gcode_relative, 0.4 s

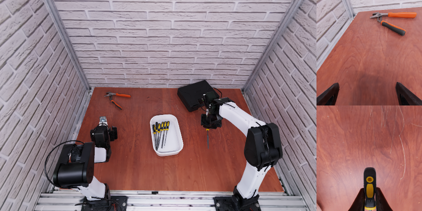R 374 -220 87, 16 -6 -99, -15 -99 4, 14. L 371 373 55, 83 30 -47, 24 -95 -19, 85. Camera -118 66 886, 63 0 -78, 0 -100 1

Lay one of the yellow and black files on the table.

T1 G91 G1 X0.7 Y-45.5 Z-14.2 A0.2 B1.0 C2.4 S0.0
